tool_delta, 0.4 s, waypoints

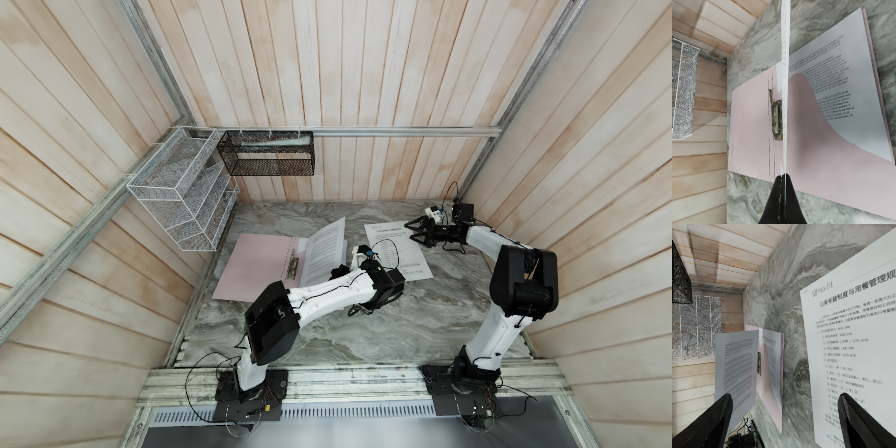R 287 673 515, -80 45 40, 48 88 -2, 78. L -3 638 326, -49 57 66, 70 71 -8, 0. Camera 802, 0 77 63, 100 0 0

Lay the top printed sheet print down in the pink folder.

R517541463511482512506 L495507507516502509499
